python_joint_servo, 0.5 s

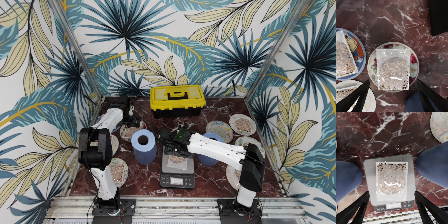R joints 60 105 90 -68 19 67, 236 -11 133, 32 -7 -94, -15 -99 2, 93. L joints -3 109 84 -45 0 1, 434 277 83, 32 -3 -95, -8 -100 0, 94. Camera -97 54 880, 62 -1 -78, 0 -100 1
right.servo_j([1.042, 1.841, 1.576, -1.188, 0.334, 1.173])
right.gripper.move(0.093)
left.servo_j([-0.054, 1.905, 1.467, -0.787, 0.008, 0.014])
left.gripper.move(0.094)

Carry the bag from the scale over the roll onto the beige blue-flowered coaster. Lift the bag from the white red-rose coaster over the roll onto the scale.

right.servo_j([1.040, 1.856, 1.467, -1.068, 0.334, 1.173])
right.gripper.move(0.094)
left.servo_j([-0.058, 1.945, 1.400, -0.680, 0.009, 0.020])
